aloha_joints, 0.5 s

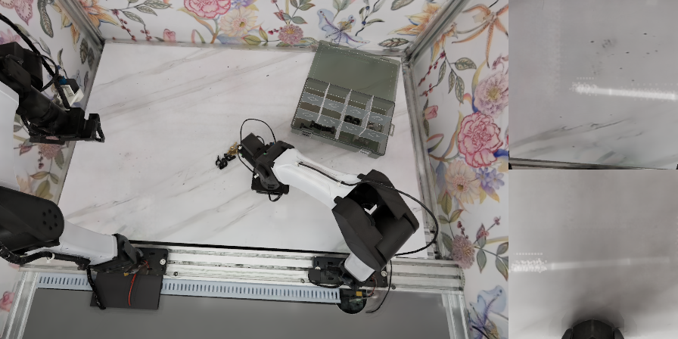R joints 46 107 66 -49 0 49, 225 -73 15, -1 -1 -100, -7 -100 1, 23. L joints 19 98 96 -89 0 14, 280 403 198, -1 0 -100, 10 -100 0, 95. Camera 30 -35 792, 31 1 -95, 5 -100 0
[0.339, 1.707, 1.684, -1.560, -0.001, 0.241, 1.00, 0.801, 1.874, 1.159, -0.855, 0.006, 0.858, 0.24]

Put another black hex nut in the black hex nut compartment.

[0.339, 1.707, 1.684, -1.560, -0.001, 0.241, 1.00, 0.672, 1.783, 1.344, -1.122, -0.008, 0.750, 0.00]
